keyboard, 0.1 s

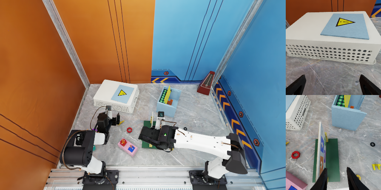R 91 701 337, 8 71 70, 100 -2 -9, 36. L -227 815 507, 5 39 92, 99 7 -8, 94. Camera 900, 0 77 64, 100 0 0

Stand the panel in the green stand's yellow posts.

R> a5 r1
